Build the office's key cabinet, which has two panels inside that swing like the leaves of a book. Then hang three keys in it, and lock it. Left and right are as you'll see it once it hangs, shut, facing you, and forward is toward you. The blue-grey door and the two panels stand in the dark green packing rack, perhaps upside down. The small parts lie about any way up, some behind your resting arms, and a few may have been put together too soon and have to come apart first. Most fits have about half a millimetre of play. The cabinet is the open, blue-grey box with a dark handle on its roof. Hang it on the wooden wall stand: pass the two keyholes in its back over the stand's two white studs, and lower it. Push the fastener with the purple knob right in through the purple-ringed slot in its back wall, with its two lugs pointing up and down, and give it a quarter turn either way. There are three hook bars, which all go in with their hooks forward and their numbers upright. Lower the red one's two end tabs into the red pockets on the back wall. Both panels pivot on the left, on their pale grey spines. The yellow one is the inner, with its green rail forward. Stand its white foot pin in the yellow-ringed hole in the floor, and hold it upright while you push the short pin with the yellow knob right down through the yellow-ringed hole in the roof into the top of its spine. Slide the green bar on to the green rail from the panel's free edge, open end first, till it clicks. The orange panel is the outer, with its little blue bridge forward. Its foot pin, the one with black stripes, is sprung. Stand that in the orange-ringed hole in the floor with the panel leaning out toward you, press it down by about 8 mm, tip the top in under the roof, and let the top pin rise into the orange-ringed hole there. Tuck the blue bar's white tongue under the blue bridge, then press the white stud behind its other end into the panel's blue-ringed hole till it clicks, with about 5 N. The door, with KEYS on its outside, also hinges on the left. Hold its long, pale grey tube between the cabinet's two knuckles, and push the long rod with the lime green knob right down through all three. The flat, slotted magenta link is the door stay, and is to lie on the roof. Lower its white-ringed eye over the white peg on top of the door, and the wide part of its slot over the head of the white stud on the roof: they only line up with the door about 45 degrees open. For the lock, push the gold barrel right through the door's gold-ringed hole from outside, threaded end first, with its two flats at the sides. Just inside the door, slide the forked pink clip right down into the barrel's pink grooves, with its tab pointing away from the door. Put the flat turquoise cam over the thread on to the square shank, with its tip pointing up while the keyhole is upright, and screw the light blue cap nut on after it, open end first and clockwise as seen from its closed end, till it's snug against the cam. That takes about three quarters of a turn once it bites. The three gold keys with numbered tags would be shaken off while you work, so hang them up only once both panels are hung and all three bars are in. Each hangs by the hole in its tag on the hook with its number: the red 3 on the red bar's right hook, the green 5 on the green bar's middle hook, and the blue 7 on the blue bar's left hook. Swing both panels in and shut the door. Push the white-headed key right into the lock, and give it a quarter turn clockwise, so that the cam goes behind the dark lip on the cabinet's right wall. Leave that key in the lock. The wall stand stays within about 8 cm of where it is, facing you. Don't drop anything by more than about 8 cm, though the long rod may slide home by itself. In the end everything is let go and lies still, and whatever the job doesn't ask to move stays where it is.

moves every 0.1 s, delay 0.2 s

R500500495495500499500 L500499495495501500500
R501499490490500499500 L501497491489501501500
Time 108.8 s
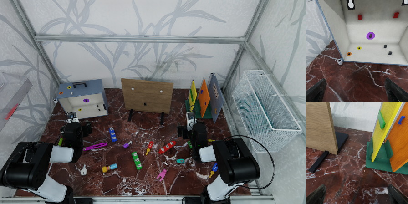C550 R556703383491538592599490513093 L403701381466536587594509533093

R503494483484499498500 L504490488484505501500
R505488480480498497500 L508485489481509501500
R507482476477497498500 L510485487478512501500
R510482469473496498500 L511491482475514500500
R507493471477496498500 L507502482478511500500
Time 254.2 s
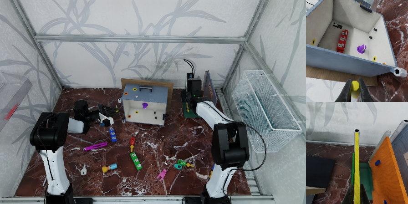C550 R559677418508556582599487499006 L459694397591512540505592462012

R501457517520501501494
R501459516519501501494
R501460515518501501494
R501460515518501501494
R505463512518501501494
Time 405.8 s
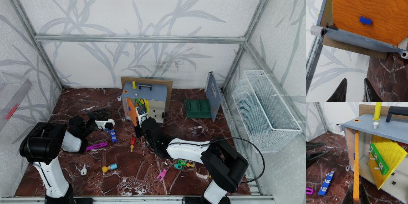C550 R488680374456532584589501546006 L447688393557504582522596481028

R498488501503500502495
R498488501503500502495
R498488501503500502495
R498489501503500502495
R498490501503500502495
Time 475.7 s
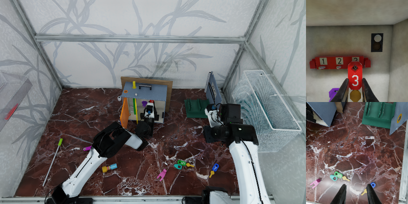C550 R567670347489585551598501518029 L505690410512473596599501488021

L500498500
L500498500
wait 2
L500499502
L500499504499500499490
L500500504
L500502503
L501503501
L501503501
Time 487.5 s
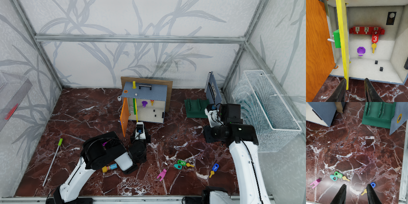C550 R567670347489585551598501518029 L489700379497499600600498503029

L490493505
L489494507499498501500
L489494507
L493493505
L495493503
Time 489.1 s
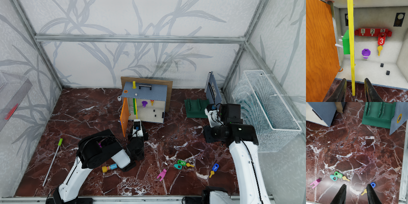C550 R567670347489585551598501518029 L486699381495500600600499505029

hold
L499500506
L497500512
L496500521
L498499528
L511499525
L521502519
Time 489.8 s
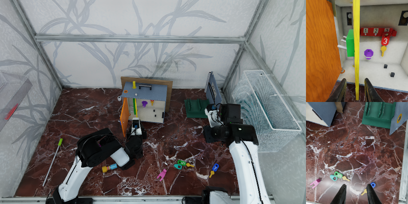C550 R567670347489585551598501518029 L483698386493500600600499507029

L530508512499502502500
L532514509498502503500
L534515509497502504500
L534513510497501504500
L529512515498499503500
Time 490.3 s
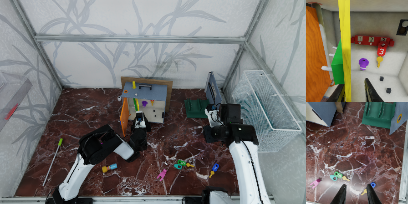C550 R567670347489585551598501518029 L492695393495498600600496505029

L525513519498498503500
L521515520497498503500
L518515519497499504500
L513515512497499504500
L509515511498499503500
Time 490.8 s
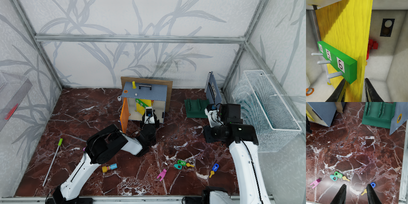C550 R567670347489585551598501518029 L503695400496498600600497504029

L507515512498499503500
L507514513498500503500
L506513513498502502500
L506512512499505502500
L507512512499507502500
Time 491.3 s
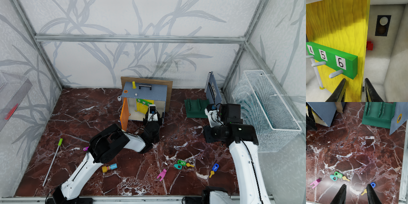C550 R567670347489585551598501518029 L505695404496499600600498504029

L507512511499507502500
L507512511499508502500
L507512511499509502500
L506512510499508501500
L505512507499505501500
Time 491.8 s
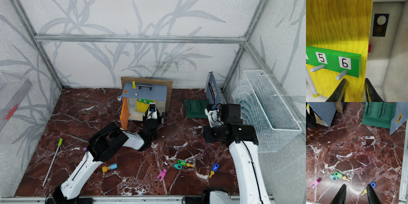C550 R567670347489585551598501518029 L506695407504499600600499496029

L504512504499503501500
L503512502
L502512502
L502512502
L501511502
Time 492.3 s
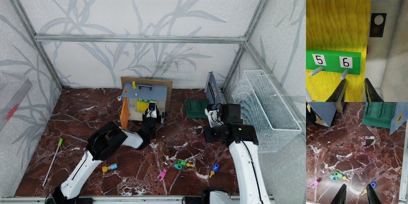C550 R567670347489585551598501518029 L507696408509499600600499491029

L501506502
hold
L501495501
L501496501
hold
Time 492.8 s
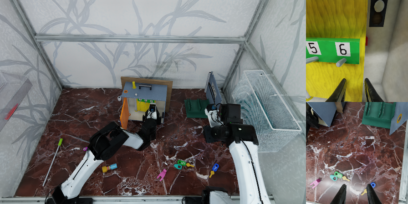C550 R567670347489585551598501518029 L507699409509500600600500491029

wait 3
L499499501
L500499503
L500499504
L500500505
L500503503
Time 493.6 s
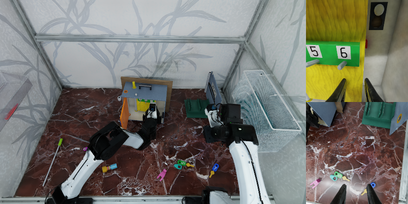C550 R567670347489585551598501518029 L507698409508499600600499491029

L500506501
L501507500
L501506500
L501505500
L501503500
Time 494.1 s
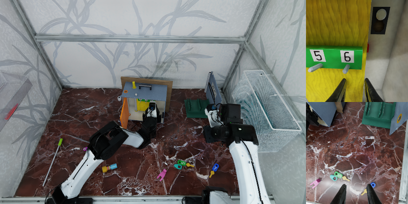C550 R567670347489585551598501518029 L507698410508499600600499492029

hold
hold
hold
hold
R497505499499494498512 L500498492501499499500
R495511498498488495512 L500497485
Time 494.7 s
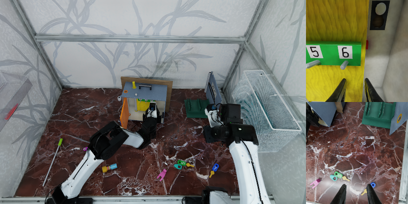C550 R567670347489585551598501518029 L507698410509500600600500491029

R492519496497482493507 L498499471501498500500
R490525495495478492500 L495501459500498501500
R486528495494475493500 L494491457497500507500
R485527496495473493500 L493472463496501511500
R485526495496474494500 L487448476496501512500
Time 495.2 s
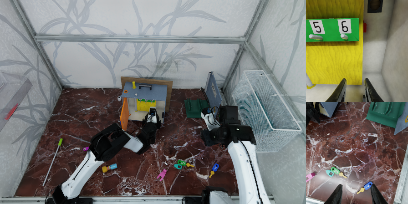C550 R566676345488589545594496535041 L507707400510506599599506489029

R486523495496476495500 L481439484496501513500
R487519495497479497500 L479449487495502514500
R487520495497479497500 L476462485492504518500
R486522493497478497500 L474472483489506521500
R487519494497481498500 L477481484489506519500
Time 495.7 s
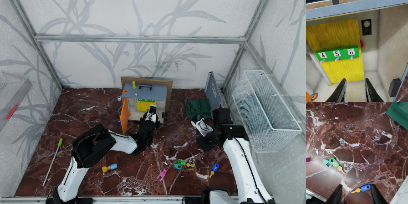C550 R562685343484592535581492558041 L503687394513512598598516485029

R488518494497481499500 L476477484491507516500
R488517494497481499500 L475475483491508514500
R487519493497481499500 L472476483491508513500
R486522491496479499500 L467475481490508512500
R486524489496477499500 L463478480488509512500
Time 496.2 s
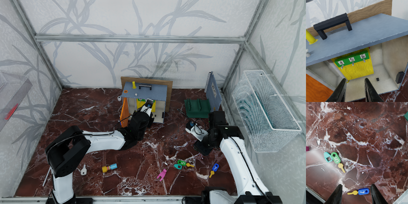C550 R560692341481594528567492574041 L495676390518525595592529475029

R488519491497481500500 L469490481489508511500
R488518490497482500500 L467496481488507510500
R487517491498482500500 L464501479487507510500
R486520489497481500500 L459500478486506509500
R487522488496482501500 L455496476487505507500
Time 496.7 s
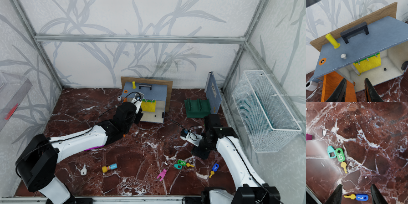C550 R557699339479596520550493587041 L484668386522538590587533464029

R487523489496483502500 L456497475487504505500
R487523489496484502500 L456500474486504505500
R489516491497488502500 L470504479489504504500
R489517491496492502500 L470506477489503503500
R489521489495494502500 L469505475488503502500
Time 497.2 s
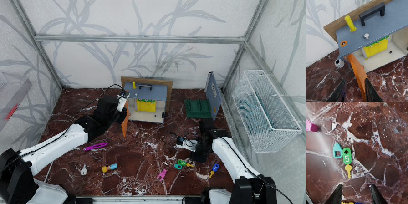C550 R554707336477597512533496594041 L466665381521552583586531459029

R489528486493495502500 L460502473487501502500
R491521488494497502500 L470499478492501501500
R493511493497498503500 L472500476491501500500
R494503496499499503500 L471501474490501500500
R495502494498499503500 L462501472488499499500
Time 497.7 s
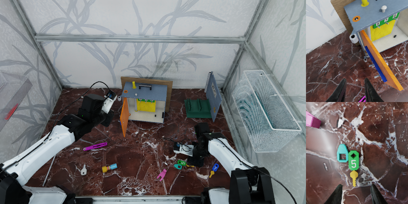C550 R552714334477597508529499596041 L454667375520564574586525455029

R495502492497499502500 L473497477493500500500
R495502491497499502500 L476497475493499499500
R496502492497499502500 L474497473492498498500
R497501494497500502500 L467497471490496497500
R499500496 L463496468490494496500
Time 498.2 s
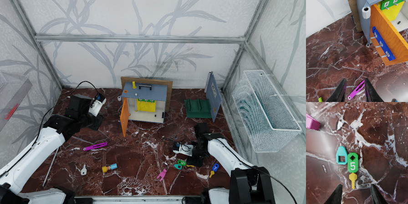C550 R551714334476597508528499596041 L441670368517574565589517457029

R500500498 L466496466490494496500
L471497466491495496500
L475497469492494496500
L479497473494495496500
L483496476495495497500
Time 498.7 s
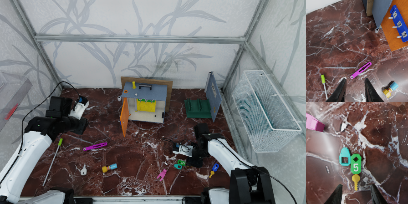C550 R550714333474596507528501596041 L425670359513582556595507469029

L486495480497497498500
L491494484499499499500
L493493486500499499500
L494493488501499499500
L494492489501499500500
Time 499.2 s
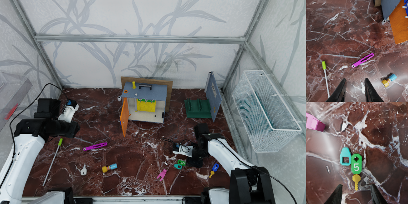C550 R550714333474596506528501596041 L418671354511585551597501477029

L494492490502499500500
L494492491502499500500
L493492491502498500500
L496493492
L499493493
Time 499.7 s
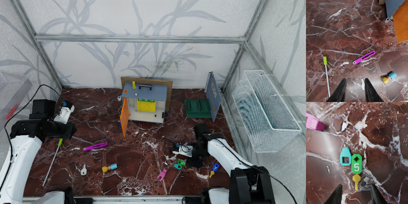C550 R550714333474596506528501596041 L415671352510586550598499482029

L501493494503502501500
L501493495503502501500
L501493495503502501500
L501493495503502501500
L501494496
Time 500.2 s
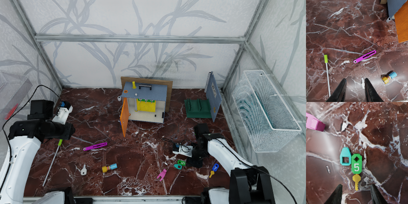C550 R550714333474596506528501596041 L414670351510586550598499483029

L500497498
hold
hold
hold
hold
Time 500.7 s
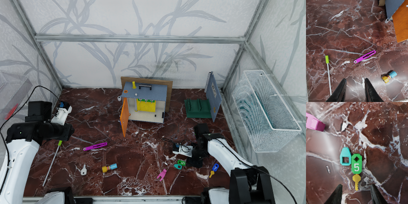C550 R550714333474596506528501596041 L415669350510585553598501481029

R499506500
R498514500501501499500
R497519500
R497522498500502499500
R497520499
R498516500
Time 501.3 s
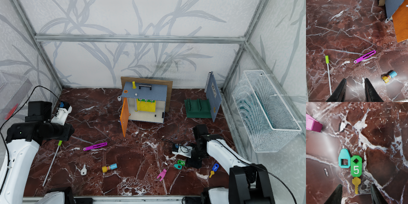C550 R550718333474596506529502596041 L415669350510585553598501481029

R499513501
R499513500
R499514499
R499514497
R499513497
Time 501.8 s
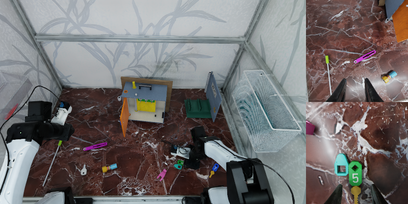C550 R548722334474596507530501595041 L415669350510585552598500481029

R500510498
R501508497
R502506497
R502506495
R502506495
